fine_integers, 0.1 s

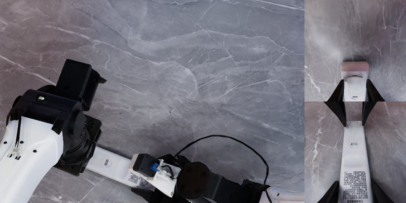R 247 -17 16, 51 63 -59, 76 -65 -4, 48. L 331 82 40, 1 1 -100, 76 -65 0, 36. Camera 150 -3 768, 30 -10 -95, -32 -95 0
24668,-1743,1608,-22672,-10110,-11220,4811,33104,8172,3992,-28517,-13131,-205,3646

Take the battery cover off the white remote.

24671,-1740,1612,-22671,-10105,-11221,418,32932,8261,3126,-28386,-13074,-74,3768
